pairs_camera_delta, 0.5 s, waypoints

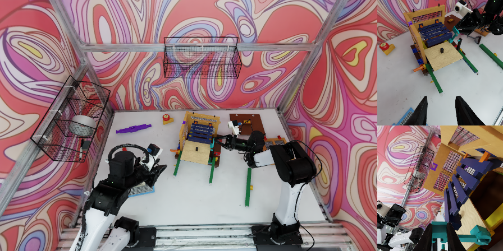R 137 71 893, -97 -19 13, 8 25 96, 19. L -109 152 712, 56 -18 81, 76 49 -42, 33. Camera 905, -1 -63 -77

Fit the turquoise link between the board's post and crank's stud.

R: position x=-5 y=+15 z=-8 rotation rx=+13.8 ry=+2.8 rz=-2.8 grip=-19 | L: position x=+0 y=-1 z=+0 rotation rx=+0.2 ry=-0.3 rz=-0.5 grip=+1
